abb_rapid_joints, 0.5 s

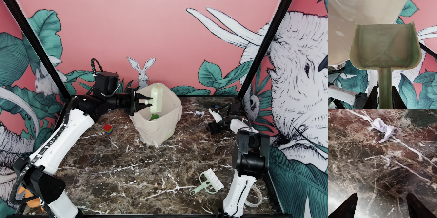R joints -12 115 78 -26 -21 -31, 471 -342 50, 48 26 -84, 42 -91 -4, 74. L joints -27 99 107 -38 35 -105, 383 -1 363, 35 -84 -41, 66 -10 75, 18. Camera -104 -57 912, 63 -1 -78, -1 -100 0
T_ROB_R: MoveAbsJ [-11.5,115.3,77.8,-25.5,-20.9,-30.9], vmax, fine, tool0;
T_ROB_R: g_MoveTo 73.6;
T_ROB_L: MoveAbsJ [-26.8,99.2,106.7,-37.9,35.1,-104.7], vmax, fine, tool0;
T_ROB_L: g_MoveTo 17.8;

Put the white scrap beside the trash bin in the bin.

T_ROB_R: MoveAbsJ [-11.0,119.0,85.0,-27.3,-26.8,-34.8], vmax, fine, tool0;
T_ROB_R: g_MoveTo 74.3;
T_ROB_L: MoveAbsJ [-25.9,98.2,107.2,-36.3,35.7,-114.9], vmax, fine, tool0;
T_ROB_L: g_MoveTo 5.1;
